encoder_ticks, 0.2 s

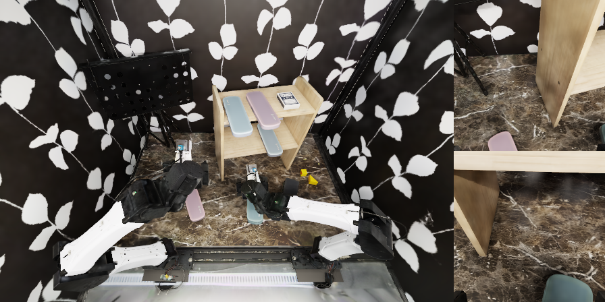R joints 62 82 51 -8 43 28, 281 -29 179, 87 17 -47, 20 -98 1, 89. L joints -58 57 85 -67 -48 -31, 215 188 389, 90 -7 -44, -7 -100 1, 88. Camera -138 79 887, 64 -2 -77, -1 -100 1
2750,2980,2626,1962,2536,2363,89,1393,2701,3016,1290,1507,1692,88

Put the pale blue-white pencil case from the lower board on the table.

2607,2825,2589,1880,2396,2244,90,1393,2701,3016,1290,1507,1692,88
